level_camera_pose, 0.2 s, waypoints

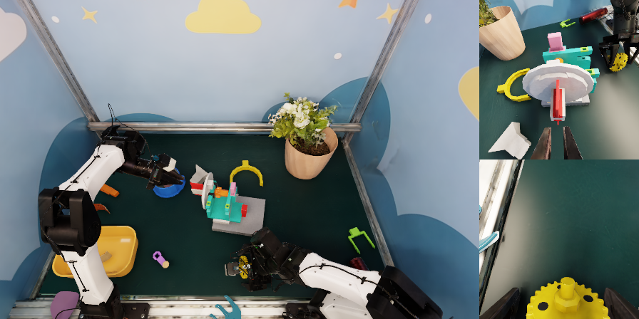R 16 862 248, -60 79 12, -13 -24 96, 88. L -195 690 476, 89 46 -6, -14 16 -98, 14. Camera 898, 0 77 63, 100 0 0
R504715312440579512487476596088 L451672369589546494486516402014

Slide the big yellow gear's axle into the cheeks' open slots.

R505716313441580514489475596088
